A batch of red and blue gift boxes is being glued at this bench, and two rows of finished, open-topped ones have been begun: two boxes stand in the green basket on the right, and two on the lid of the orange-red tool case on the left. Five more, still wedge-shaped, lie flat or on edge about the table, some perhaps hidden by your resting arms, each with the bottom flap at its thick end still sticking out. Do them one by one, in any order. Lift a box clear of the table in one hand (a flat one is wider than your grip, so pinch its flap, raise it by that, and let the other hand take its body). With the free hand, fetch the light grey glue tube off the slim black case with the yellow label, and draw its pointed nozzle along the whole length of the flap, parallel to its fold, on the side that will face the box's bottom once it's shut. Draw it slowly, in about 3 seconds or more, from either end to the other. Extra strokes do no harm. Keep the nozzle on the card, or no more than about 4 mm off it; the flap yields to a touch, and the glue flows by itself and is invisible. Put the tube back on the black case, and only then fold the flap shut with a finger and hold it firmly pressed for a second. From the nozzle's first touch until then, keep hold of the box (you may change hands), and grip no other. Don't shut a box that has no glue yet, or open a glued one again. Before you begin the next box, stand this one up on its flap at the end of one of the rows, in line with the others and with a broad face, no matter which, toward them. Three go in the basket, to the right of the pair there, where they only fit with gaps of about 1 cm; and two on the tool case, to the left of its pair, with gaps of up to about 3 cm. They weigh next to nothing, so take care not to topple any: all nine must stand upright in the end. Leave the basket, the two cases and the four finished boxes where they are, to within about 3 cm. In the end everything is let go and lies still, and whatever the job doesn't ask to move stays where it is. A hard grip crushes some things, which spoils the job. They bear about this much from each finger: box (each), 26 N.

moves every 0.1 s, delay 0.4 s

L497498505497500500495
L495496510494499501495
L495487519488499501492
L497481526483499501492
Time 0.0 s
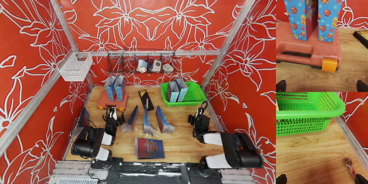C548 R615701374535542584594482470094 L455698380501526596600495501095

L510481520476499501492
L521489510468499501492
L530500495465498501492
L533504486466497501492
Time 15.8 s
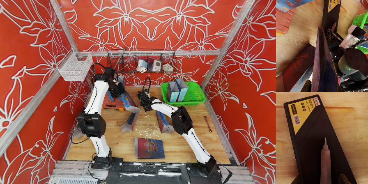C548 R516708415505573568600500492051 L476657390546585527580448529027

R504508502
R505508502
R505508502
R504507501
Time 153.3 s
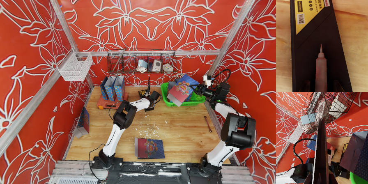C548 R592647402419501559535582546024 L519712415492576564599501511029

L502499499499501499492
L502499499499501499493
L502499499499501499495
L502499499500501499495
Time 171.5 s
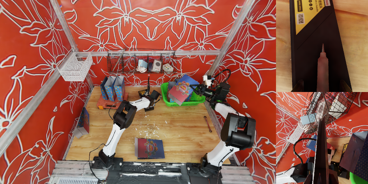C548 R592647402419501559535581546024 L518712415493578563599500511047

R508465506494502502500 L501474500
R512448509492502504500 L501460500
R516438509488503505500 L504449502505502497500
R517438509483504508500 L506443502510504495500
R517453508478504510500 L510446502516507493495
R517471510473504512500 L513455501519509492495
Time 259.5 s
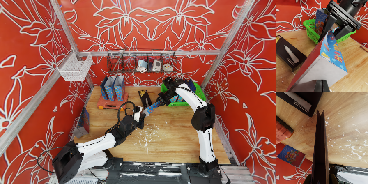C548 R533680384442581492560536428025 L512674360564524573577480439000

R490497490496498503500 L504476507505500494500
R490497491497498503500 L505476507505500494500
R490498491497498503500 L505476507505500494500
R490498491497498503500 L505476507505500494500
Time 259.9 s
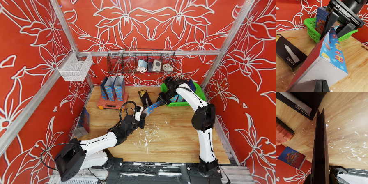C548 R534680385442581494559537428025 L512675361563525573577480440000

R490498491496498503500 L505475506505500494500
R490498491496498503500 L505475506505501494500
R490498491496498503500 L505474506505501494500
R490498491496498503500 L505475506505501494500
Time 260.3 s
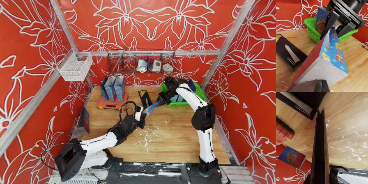C548 R534680385442581494559537428025 L512675361563526573578480440000

R490498491496498503500 L505475506505501494500
R491499491496498503500 L504474505505501494500
R491499491496498503500 L502474503505501494500
R491499491496498503500 L495472496505501494500
R491499491496498503500 L488470489505501494500
R493500492497498502500 L484471485504501494500
R499503497 L484476485504500495500
R506506503501501496500 L486481488503500496500
R512507509502502495500 L488488491
R515507515504503495500 L489496492
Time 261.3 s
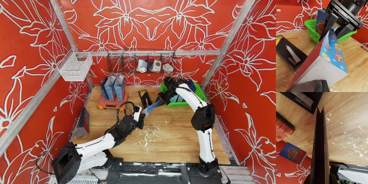C548 R530678382438578490559537428025 L510672359564524573577480439000

R515506517505503496500 L491501493
R512503515506503496500 L491502493
R509500513505503497500 L491501494
R504499508504501498500 L491500494
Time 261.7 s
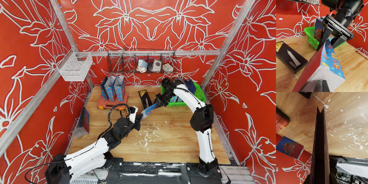C548 R527678378438576484561535429025 L506665355565517574576479438000

R501497504503500500500 L492500495
R499498502 L494500497
L495500499
L496500500
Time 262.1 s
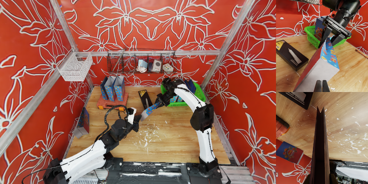C548 R530680380441579487561534428025 L503665352565518574576479438000

L497500500
L497498500
L497497500
L498498500
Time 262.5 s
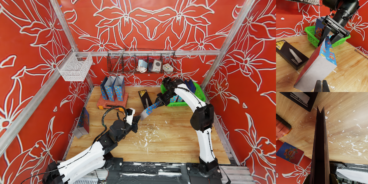C548 R530679381441580489561535429025 L502665351565518574576479438000

L499498500
hold
hold
hold
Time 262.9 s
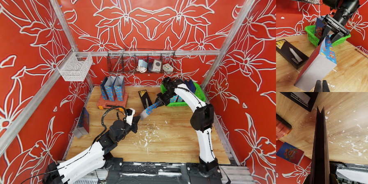C548 R530679381441580489561535429025 L502665351565518574576479438000

hold
hold
R500498499
R506496496503500499500 L492501500497498501540
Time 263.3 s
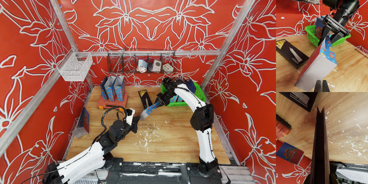C548 R530680381441580488561535429025 L502665351565518574576479438000

R512493492505500497500 L485503500495497502540
R524485488510499494500 L471507501491495504540
R533477488516499491500 L463507500488493505519
R534477490517499491500 L465507498487495505511
R538479492518499489500 L466510495485496506500
R539484494517499488500 L464515495482497507500
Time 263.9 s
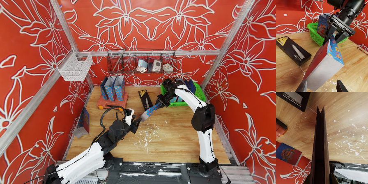C548 R532681378442580487562533429025 L498667351563522575578478441043

R542488494517499486500 L462514494482498507500
R545486495517498486500 L462511493482499507500
R547485497518498486500 L465510491482502507500
R548484498518498486500 L467511491482503507500
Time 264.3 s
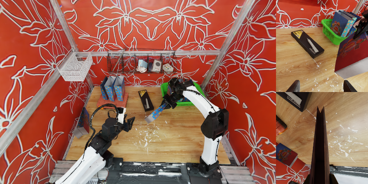C548 R542673373448585498565539435025 L485667353553532579585475453057

R549485499518497486500 L469509492482504506500
R548485501517497485500 L470507493483505506500
R549486503517497485500 L470504494484504506500
R535490504513497488500 L482503494489506504500
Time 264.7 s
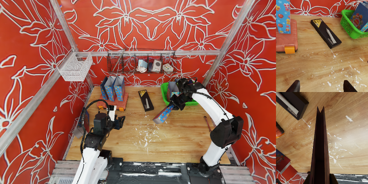C548 R554669369457590510570541441025 L468669355540548578591474469058

R536491505513497488500 L481502495490505504500
R538490507513497488500 L476501497489504504500
R546488507515497487500 L466498501488500505500
R538488508513498489500 L475499500490502504500
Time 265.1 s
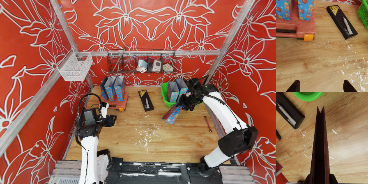C548 R570664368467591525576541450025 L453672355532566568595475480058

R537487510514497488500 L476501499490502504500
R538487512514496488500 L471501499489500505500
R544486513515496487500 L461500503487498506500
R537487512513497489500 L470501502489498505500
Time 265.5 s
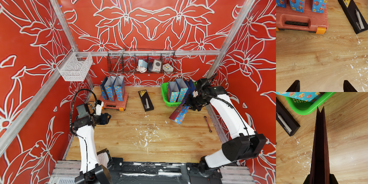C548 R580662368473591532580539455025 L444672356528574561596476485058

R535486514514496488500 L470504502488498505500
R537487517514495488500 L468503501487498506500
R542486520515495487500 L459502505486496507500
R535487517513497489500 L468504503488497505500
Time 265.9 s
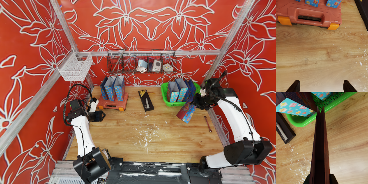C548 R591659369480589542584537461025 L433672359524581554597478490058

R533486520514495489500 L469506502487496505500
R534485522515494489500 L467507503486496505500
R539483526517494489500 L460508507485494505500
R532486523514496490500 L468508504487495504500
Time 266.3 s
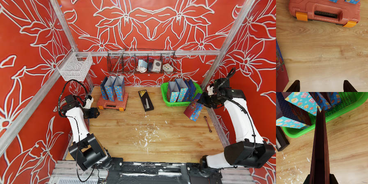C548 R603656372487586550588533466025 L422673362517588545598483497058

R529487528514494490500 L470511503487495504500
R530489532514494490500 L469512505487494504500
R535490537516493490500 L463514510485492504500
R530490532514495491500 L471513506488493503500
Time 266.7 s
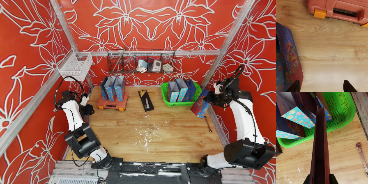C548 R614653376493580559592528472025 L411675366509593535599489503058

R527488536515494491500 L476513503489493502500
R525487541516493490500 L479512501489494502500
R529487547518493489500 L476512506489493503500
R524487538515495491500 L482512503491495502500
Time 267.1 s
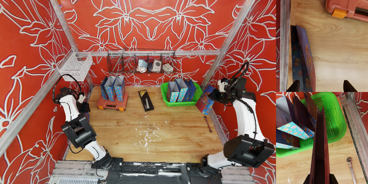C548 R624652382496574567595523479025 L401678370503597526599495509058

R520482541517495490500 L491510497493496500500
R515480547519494490500 L496506495494497499500
R515480554521493489500 L497504497495497499500
R509484558521494490500 L497505498496498499500
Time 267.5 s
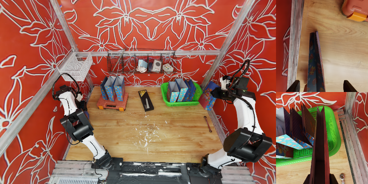C548 R631652391497568574597519487025 L394681374498598518599500515058

R502484559521494490500 L499505496496499498500
R496481557521494490500 L501505496496499498500
R495480544518495492500 L501505496496499498500
R495482537516496494500 L501505496496499498500
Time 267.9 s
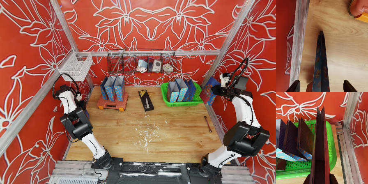C548 R636653403497558582599512494025 L391682374495599515598502517058

R495484532514498495500 L501505496497499498500
R493488531513498495500 L501504497497500498500
R491494529511498496500 L501502498
R495495524509499497500
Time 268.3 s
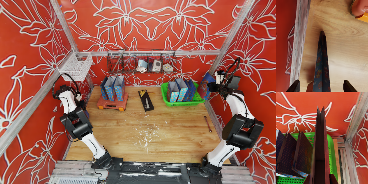C548 R634654415496549587600507501025 L391683374495599515598502518058

R498498519507501498500
R500501516505501499500
R499504514504501499500
R499507514504502499500
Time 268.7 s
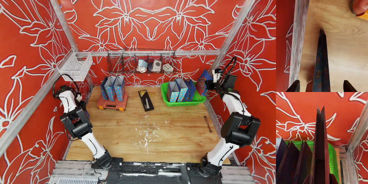C548 R631653421494542591600503505025 L391684373497599512598501518058

R499508513503502499500
R499507512503502499500
R501504512503502500500
R502503510503502500500
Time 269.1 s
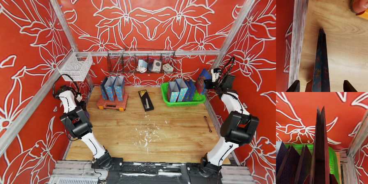C548 R630653422493540591600502506025 L392684373497599512598501518058

R502502510503502500500
R502502509503503500500
R502502509503503500500
R502502509502502500500
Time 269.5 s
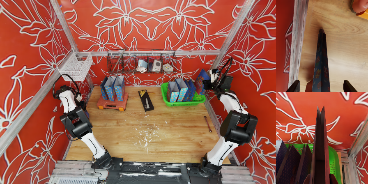C548 R629655423493540592600502507025 L392684373497599512598501518058

R502501508
R502499505
R501495503
R500492502
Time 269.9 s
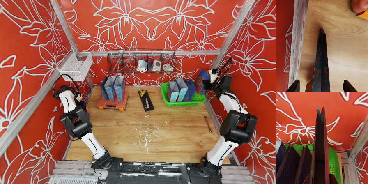C548 R629655424493538592600502506025 L392684373497599512598501518058

R500493501
R500494500
R500494500
R500495500
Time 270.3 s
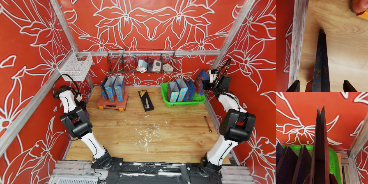C548 R630657425494539592600502505025 L392684373497599512598501518058

R500497500
hold
hold
hold
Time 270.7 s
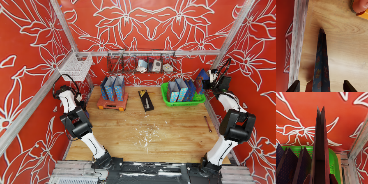C548 R630656426494538592600502505025 L392684373497599512598501518058

R500505500
R499511501
R499522502500501500500
R498533503
R496544504498501500500
R497546505
R497546506498502500500
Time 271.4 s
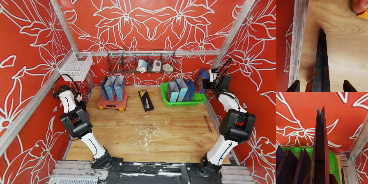C548 R630655426495536593600501505025 L392684373497599512598501518058

R498544505
R498540505
R499536504
R499529503
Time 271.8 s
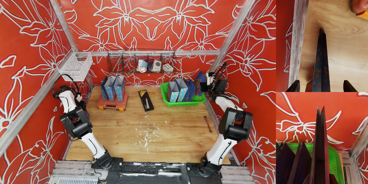C548 R629665427495537593600501505025 L392684373497599512598501518058

R499526501
R499523500
R499522499
R499523498
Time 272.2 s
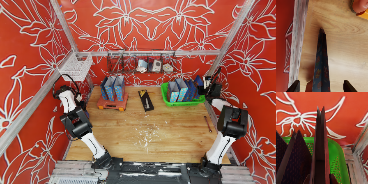C548 R628676429496538592600501504025 L392684373497599512598501518058

R498523498
R498524497
R496524497
R495523497
